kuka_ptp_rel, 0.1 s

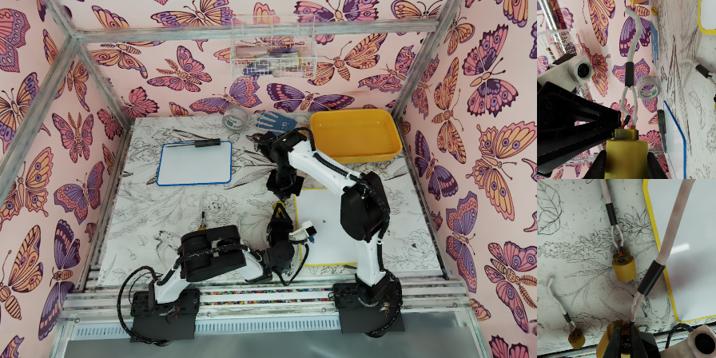R joints 38 114 101 -80 -5 58, 281 -64 129, -11 4 -99, -34 -94 0, 7. L joints -78 124 48 73 -76 98, 249 -46 112, 100 -1 -2, -2 19 -98, 31. Camera -150 -9 974, 51 -1 -86, -4 -100 -1

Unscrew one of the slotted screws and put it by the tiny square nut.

R: PTP_REL {A1 0.08, A2 0.10, A3 0.19, A4 -0.15, A5 0.12, A6 0.14}
R: GRIP(19.7)
L: PTP_REL {A1 0.00, A2 0.00, A3 0.00, A4 0.02, A5 -0.06, A6 -0.02}
L: GRIP(0.0)
